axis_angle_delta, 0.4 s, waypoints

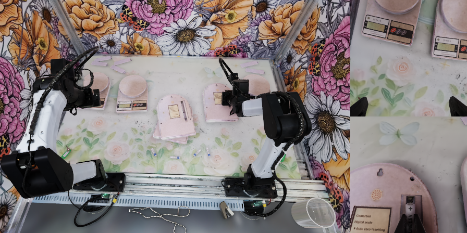R 445 -250 47, 77 8 -64, 9 -100 -1, 9. L 266 362 194, 40 8 -91, 21 -98 0, 93. Camera -167 -12 842, 51 2 -86, 4 -100 0

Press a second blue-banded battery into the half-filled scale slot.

right position: 0.1 -0.1 0.8; rotation: -0.15 0.99 -0.05 3.5; gripper: 2.4
left position: 0.0 0.0 0.0; rotation: 0.49 0.13 -0.86 0.1; gripper: 9.3
